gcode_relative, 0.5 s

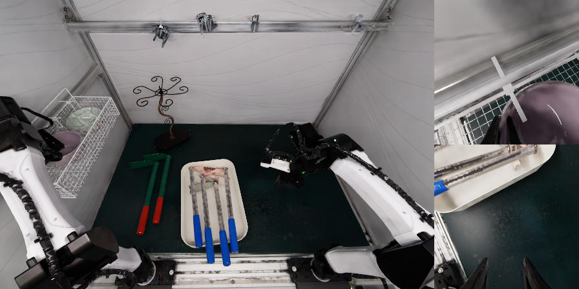R 250 -166 226, 12 34 -93, 94 -35 -1, 38. L 247 555 383, 36 57 -74, 87 -49 5, 10. Camera -58 61 794, 64 -1 -77, -2 -100 0

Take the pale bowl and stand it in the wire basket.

T1 G91 G1 X0.0 Y0.0 Z0.0 A0.0 B0.0 C0.0 S37.6
T2 G91 G1 X0.1 Y-0.3 Z0.3 A0.1 B-0.1 C0.3 S0.0
